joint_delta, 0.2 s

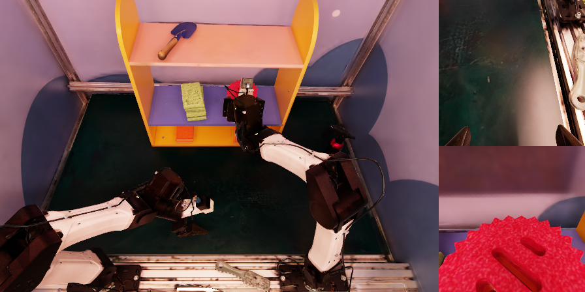R joints 31 108 76 16 30 9, 517 -101 238, 97 -2 -25, -2 -100 -1, 87. L joints -43 77 30 -2 37 33, 153 21 88, -4 -79 -61, -100 3 3, 74. Camera -104 -4 857, 57 -2 -82, 0 -100 3

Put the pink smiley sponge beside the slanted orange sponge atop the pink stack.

R499511507506496493511 L458553491568588571499
